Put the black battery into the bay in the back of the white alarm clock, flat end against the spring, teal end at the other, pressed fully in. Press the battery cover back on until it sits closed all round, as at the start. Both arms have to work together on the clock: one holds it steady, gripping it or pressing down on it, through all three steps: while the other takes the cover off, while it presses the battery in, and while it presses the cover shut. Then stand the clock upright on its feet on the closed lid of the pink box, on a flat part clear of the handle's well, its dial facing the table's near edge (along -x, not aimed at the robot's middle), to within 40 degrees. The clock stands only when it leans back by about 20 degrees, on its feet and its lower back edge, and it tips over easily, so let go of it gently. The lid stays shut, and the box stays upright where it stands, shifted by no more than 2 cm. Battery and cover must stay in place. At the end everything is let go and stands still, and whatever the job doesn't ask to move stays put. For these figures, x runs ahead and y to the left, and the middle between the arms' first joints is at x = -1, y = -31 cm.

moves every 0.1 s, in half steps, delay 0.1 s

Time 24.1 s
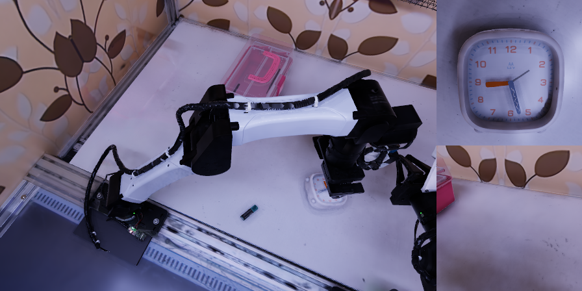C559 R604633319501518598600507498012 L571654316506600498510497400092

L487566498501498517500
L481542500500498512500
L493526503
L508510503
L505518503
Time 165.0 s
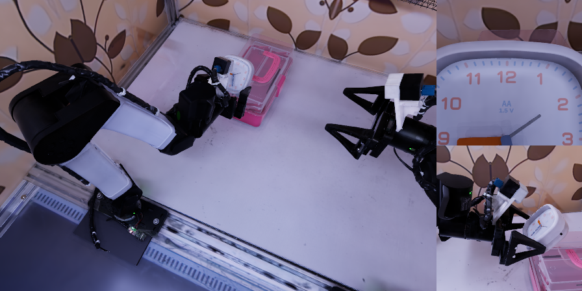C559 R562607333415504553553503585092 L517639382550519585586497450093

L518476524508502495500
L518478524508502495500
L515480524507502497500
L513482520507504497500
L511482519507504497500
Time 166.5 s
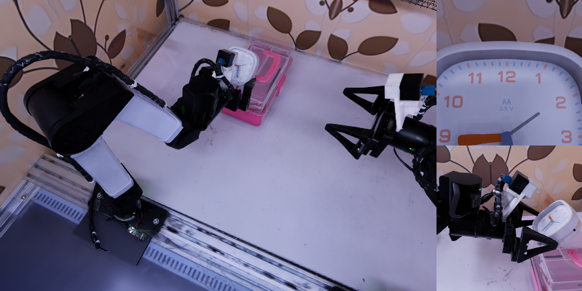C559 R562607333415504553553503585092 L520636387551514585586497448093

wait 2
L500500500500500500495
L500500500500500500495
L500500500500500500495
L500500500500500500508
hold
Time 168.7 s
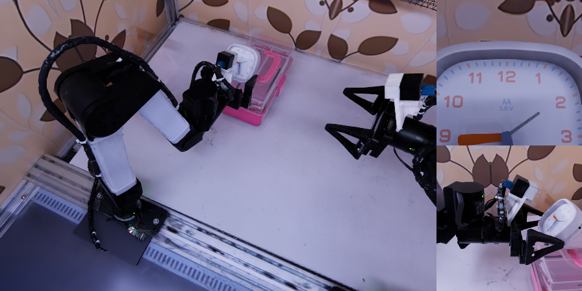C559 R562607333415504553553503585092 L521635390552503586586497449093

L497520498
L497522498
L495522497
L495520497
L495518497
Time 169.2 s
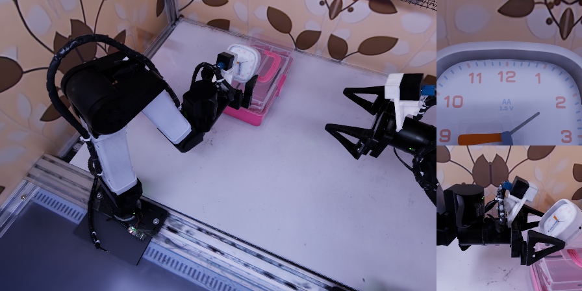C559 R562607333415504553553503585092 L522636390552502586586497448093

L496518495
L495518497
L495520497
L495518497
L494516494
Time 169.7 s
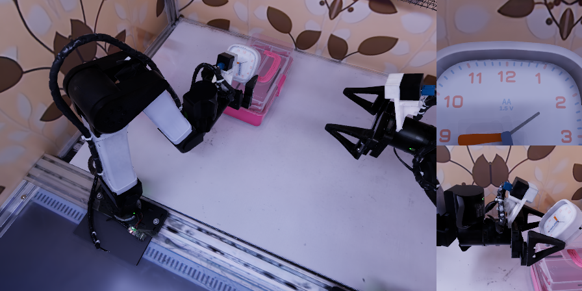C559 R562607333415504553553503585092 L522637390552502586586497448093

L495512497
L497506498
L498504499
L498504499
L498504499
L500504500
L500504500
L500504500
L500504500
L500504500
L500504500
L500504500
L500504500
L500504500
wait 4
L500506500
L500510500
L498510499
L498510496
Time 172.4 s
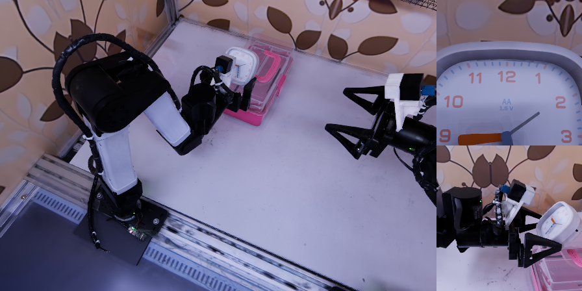C559 R562607333415504553553503585092 L521638389552502586586497448093

L497512491
L497512491
L498512489
L498512489
L498512489
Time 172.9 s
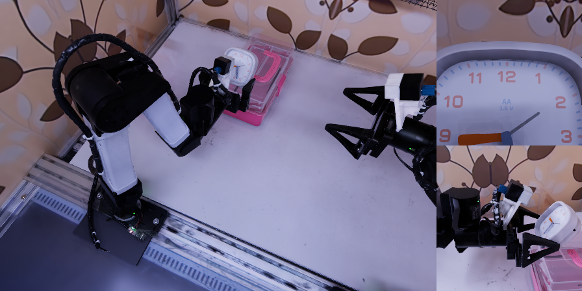C559 R562607333415504553553503585092 L520638388552501586586497448093

L497514491
L497514493
L497512493
L497512493495500504500
L499512494495500504500
L499512494495500504500
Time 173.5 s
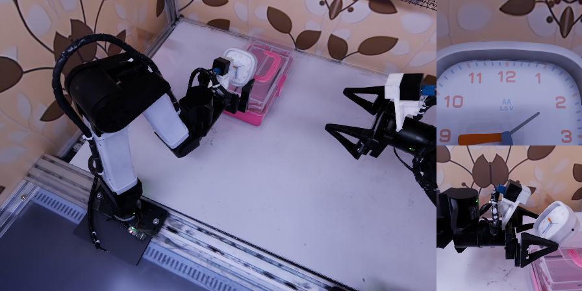C559 R562607333415504553553503585092 L519638388552501586586497448093

L499514497
L499512497
L499512497
L501512498
L501512498
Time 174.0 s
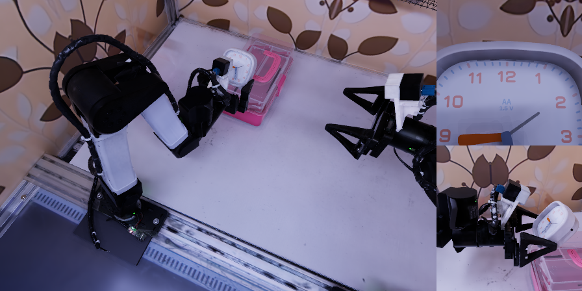C559 R562607333415504553553503585092 L519638387551501586586497449093

L501512498
L501512498
L501512498
L501512498
L501512498
L501510498
L501510498
L500510500
L501510498
L501510498
R490510527489498502476 L500510500
R480520554478496505476 L500510500
R478524560475496505487 L500510500
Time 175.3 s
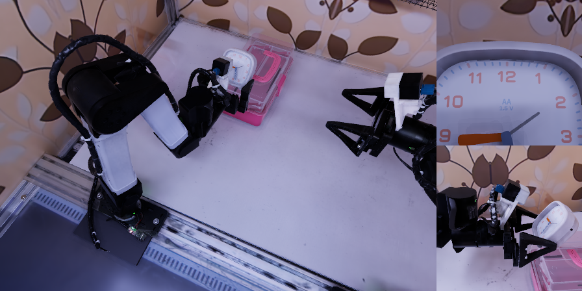C559 R561608335414505551551505586069 L519638387551501586586497449093

R476530566468498508500 L500510500
R477530569466500509500 L500510500
R479522562468500508500 L500510500
R479528565466498509500 L500510500
R477530569463498509500 L500510500
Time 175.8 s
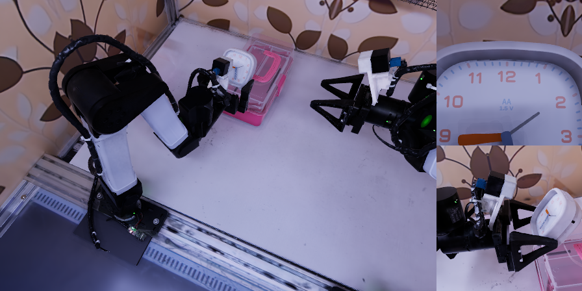C559 R557613348413510548549522584069 L519638387551501586586497449093

R479528562467498507500 L500510500
R474534562463498509500 L500510500
R473536564460498510500 L500510500
R476530559464498508500 L500510500
R474536562461498508500 L500510500
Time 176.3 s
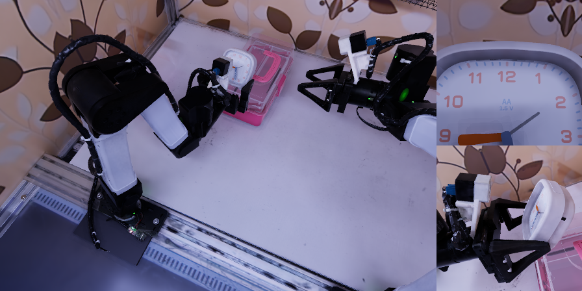C559 R553617362411514543545540580069 L519638387551501586586497449093

R473536564460498507500 L500510500
R476534559464498508500 L500510500
R469540556462498507500 L500510500
R467540550464498508500 L500510500
R465536551467498507500 L500510500
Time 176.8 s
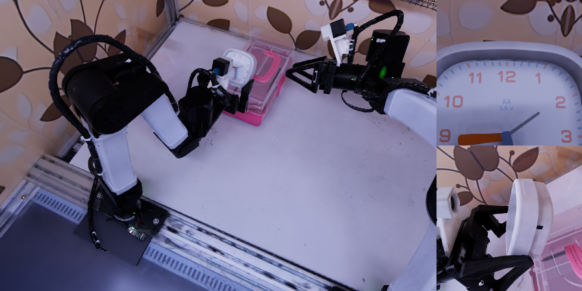C559 R548622375409518538541556572069 L519638387551501586586497449093

R474530533473498504500 L500510500
R473526520479500503500 L500510500
R471522515484500502500 L500510500
R467520514490500501500 L500510500
R469520515493500500500 L500510500
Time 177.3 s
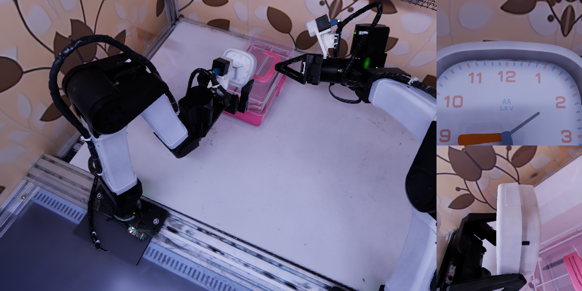C559 R543625380408519535539563567069 L519638387551501586586497449093

R474520514493502500500 L500510500
R479516517 L500510500
R479514517 L500510500
R479512517 L500510500
R479512515 L500510500
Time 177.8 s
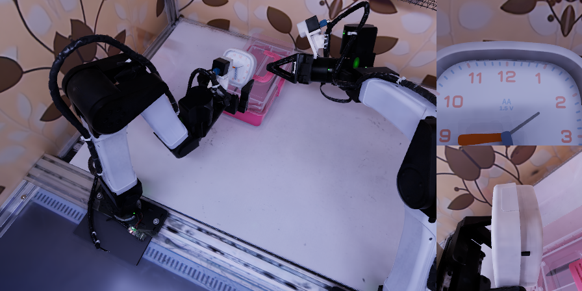C559 R539627381409520535539565565069 L519638387551501586586497449093

R484510514 L500510500
R490510512 L500510500
R493508510 L500510500
R495508508 L500510500
R495508508 L500510500
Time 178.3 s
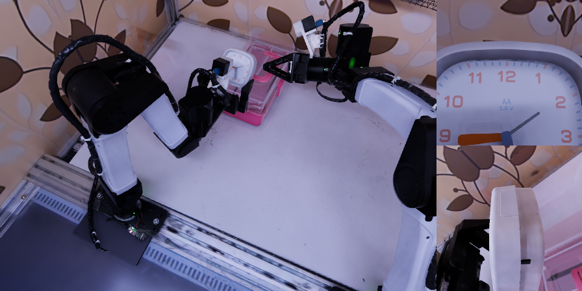C559 R538627382409520535539565565069 L519638387551501586586497449093

R495508508 L500510500
R494508506 L500510500
R495506504 L500510500
L500510500
L500510500
L500510500
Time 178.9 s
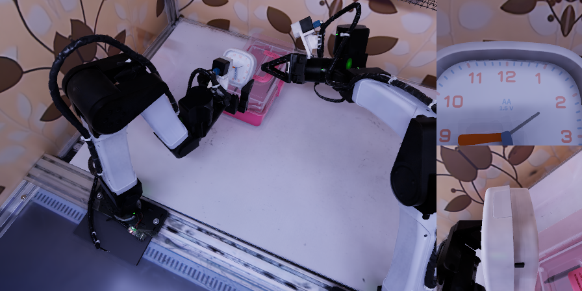C559 R537628383409521535540565564069 L519638387551501586586497449093

L500510500
L500510500
L500510500
R491502503500500500491 L500510500
R481504507500500500491 L500510500
R472506510500500500495 L500510500
R468508513 L500510500
R470508514 L500510500
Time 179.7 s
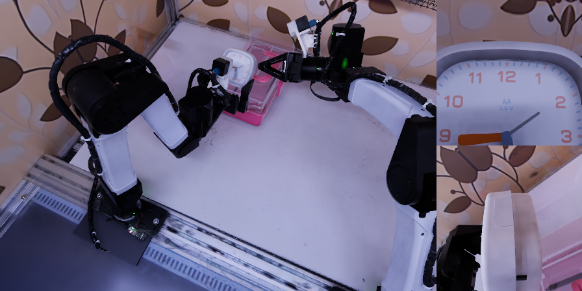C559 R533629384409520535539565565060 L519638387551501586586497449093

R474506514 L500510500
R483504511 L500510500
R487504508497502501494 L500510500
R488504507498502499494 L500510500
R488504507 L500510500
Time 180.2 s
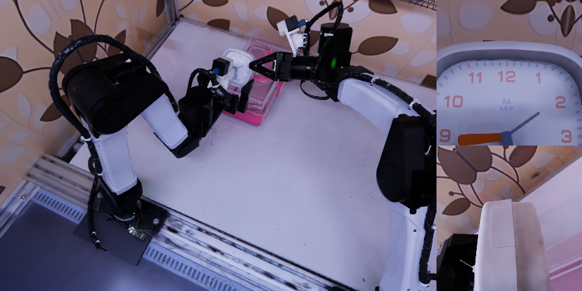C559 R529629386409521535539565564055 L519638387551501586586497449093

R485506505 L500510500
R485506505 L500510500
R487508506 L500510500
R490506505 L500510500
R496504502 L500510500
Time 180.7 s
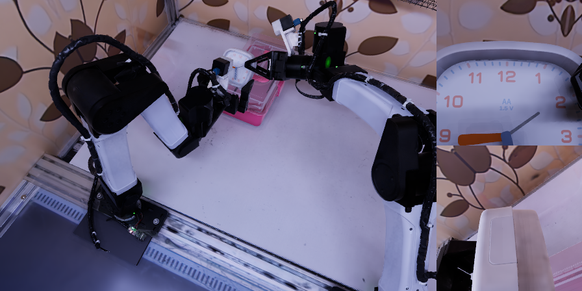C559 R526630387409521535540565564055 L519638387551501586586497449093

L500510500
L500510500
L500510500
L500510500
L500510500
L500510500
L500510500
L500510500
R500502500499500502495 L500510500
R500502500499500502495 L500510500
R500502500500498500490 L500510500
R500502500500498500490 L500510500
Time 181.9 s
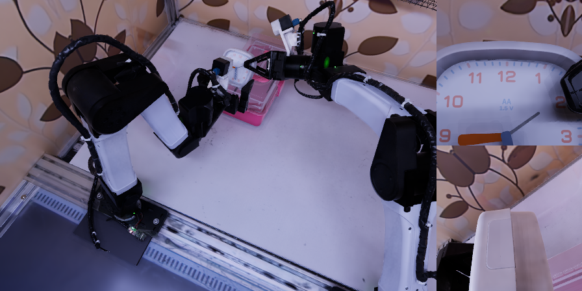C559 R526630387409521536540566564047 L519638387551501586586497449093

R500504500500498500490 L500510500
R501502498500498500490 L500510500
R499500497500498500490 L500510500
R501500498500498500495 L500510500
R501500498500498500495 L500510500
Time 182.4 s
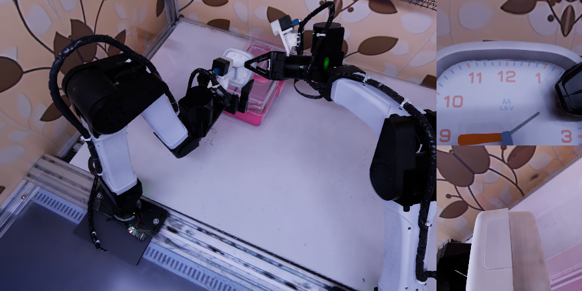C559 R526630387409521536540566564039 L519638387551501586586497449093

R501500498500500500495 L500510500
R499500497500500500505 L500510500
L500510500
L500510500
L500510500
L500510500
L500510500
L500510500
L500510500
L500510500
L500506500498500503490
L499502502
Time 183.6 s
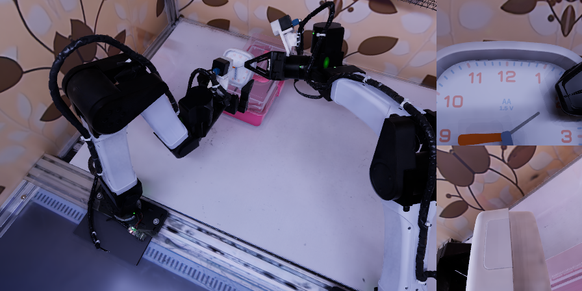C559 R526630387409521535540565564039 L519638387551501586586497449093

L499500502498500503514
L499500502
L499500502
hold
hold
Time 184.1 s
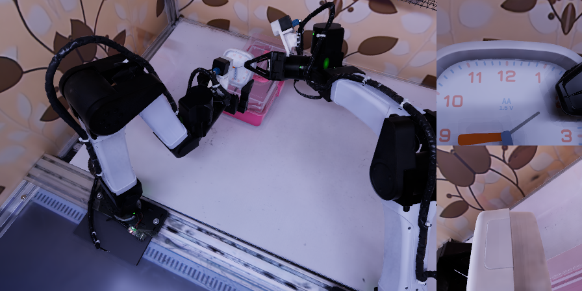C559 R526630387409520535539565565039 L519638387551503586586497449093

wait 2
L496500495
L494500491
L490502486
L492480487506500494500
L493472488509500494500
L493470488509500494500
L490468489510500495500
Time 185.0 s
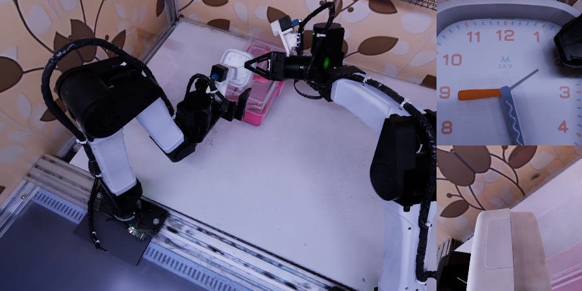C559 R526630387409521535540566564039 L517643383552509585585497448093

L490466489512498493500
L489460491513498492500
L494438494518498483500
L490418486520496480500
L484408477521496478500
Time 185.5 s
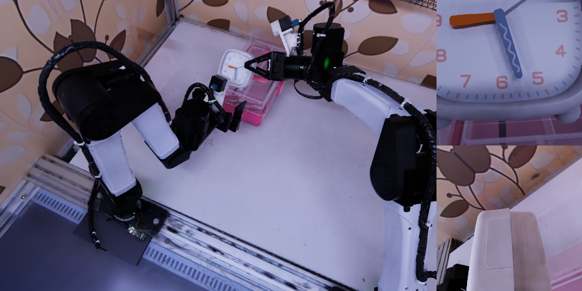C559 R526630387409521535540566564039 L514650378552519583585501447093

L488406485521496478500
L488410490520496477500
L489422491516494479500
L486426484515496481500
L492424495517494478500
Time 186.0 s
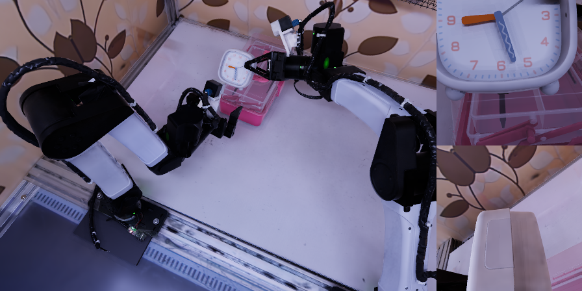C559 R526630387409521535540566564039 L511647372552520583584503446093

L493424500515494477500
L496428502515494477500
L497426498515496477500
L497422498516496475500
L495424497516496475500
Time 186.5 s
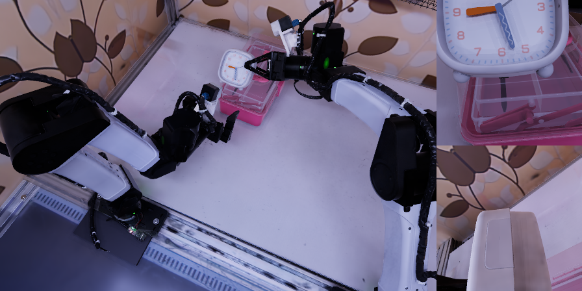C559 R526630387409521535540566564039 L509647369552521583584503446093

L496424499516494475500
L499426504516494475500
L503426509516494475500
L504426512516496475500
L506422513517496473500
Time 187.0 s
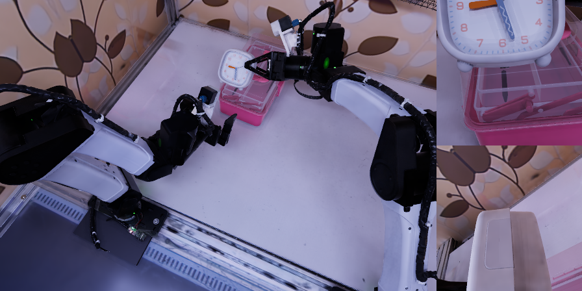C559 R526631387409521535540566564039 L508648367551523583585504447093

L506418513519496471500
L508420513517496470500
L508424513517496473500
L508432513516496475500
L510440511514498478500
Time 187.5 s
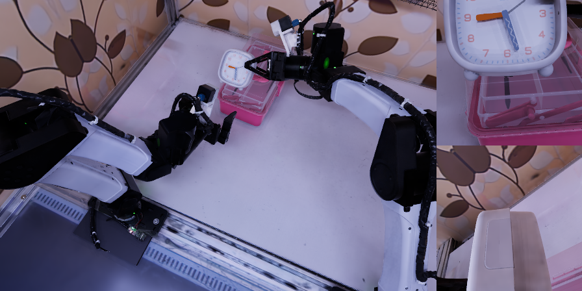C559 R526631387409521535540566564039 L507644368551518584585502448093

L507450507512500482500
L505466503508500488500
L503482502504500493500
L502492501
hold
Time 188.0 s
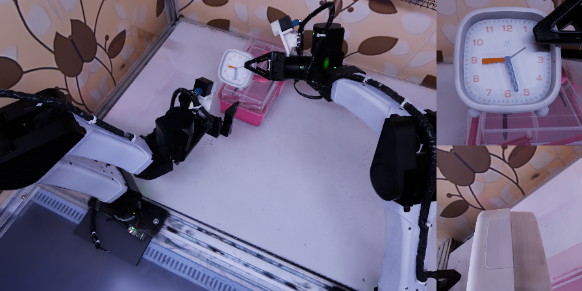C559 R526631387409521535540566564039 L509637369552510585586498448093

L500504500
L501506498
L501506498
L500506500
L499506502
L500506500
L500506500
L500506500
L500504500
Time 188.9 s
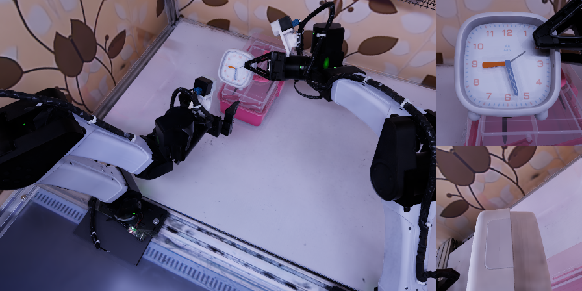C559 R526631387409521535540566564039 L509637369551510585586498449093

hold
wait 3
R500494500
R502490501
R502488501504498498500
R502488501508498495500
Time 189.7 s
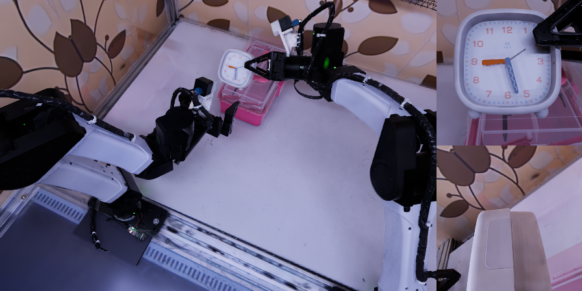C559 R526630387409521535540566564039 L509637369551510585586498449093

R502486501514498493500
R502484501518498490500
R503484502524498489500
R503482502526498489500
R505484503530498486500
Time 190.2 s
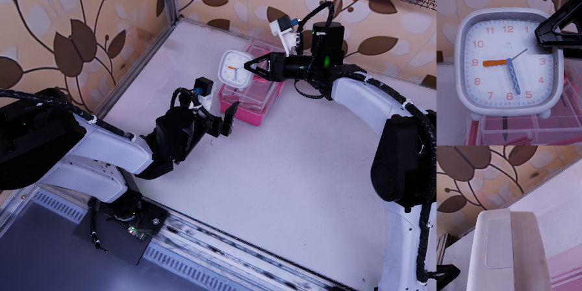C559 R526630386409522534541560569039 L509637369551510585586498449093

R507484504531498485500
R508486505530500486500
R509486508530502486500
R511488509526502489500
R511488509524502489500
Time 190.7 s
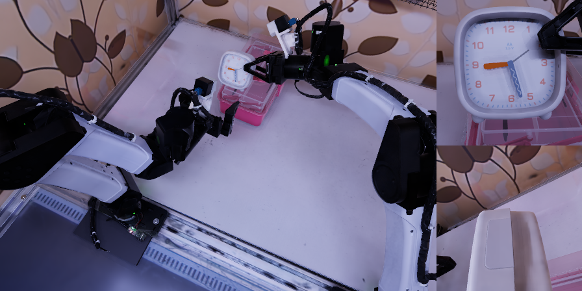C559 R525629385409524535542549577039 L509637369551510585586498449093

R510490511520502491500
R510492511516504494500
R510492511512504496500
R510492511509504497500
R510492511509504497500
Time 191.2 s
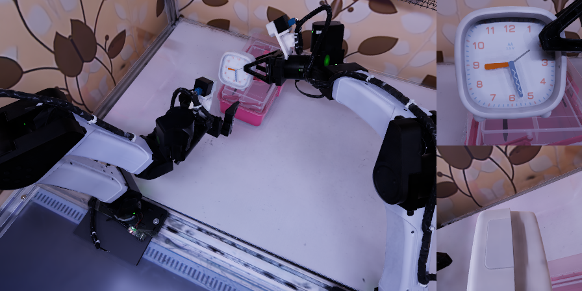C559 R526629385409524535542544579039 L509637369551510585586498449093

R510492511509504497500
R510492511509504497500
R510492511508506498500
R508492510506504499500
R503494507
